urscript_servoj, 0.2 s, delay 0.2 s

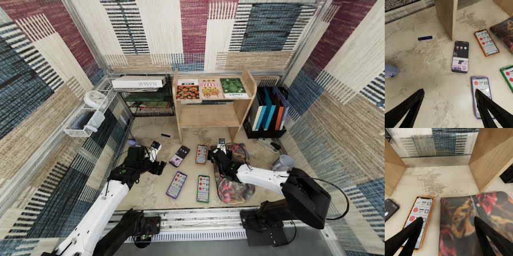R joints 43 87 41 5 38 29, 348 -133 101, 84 -7 -54, -8 -100 0, 90. L joints -11 58 44 -36 10 15, 279 223 152, 57 -29 -77, -47 -88 -2, 90. Camera -24 37 799, 63 -2 -78, -5 -100 -1
servoj([0.7422, 1.5231, 0.7082, 0.0960, 0.6671, 0.5053]) # right
rq_move(0) # right
servoj([-0.1860, 1.0181, 0.7719, -0.6254, 0.1693, 0.2568]) # left
rq_move(0) # left

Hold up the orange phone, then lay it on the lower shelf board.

servoj([0.8881, 1.7332, 0.9623, -0.2342, 0.7508, 0.8144]) # right
servoj([-0.3850, 1.0843, 1.0274, -0.9656, 0.1239, 0.2575]) # left
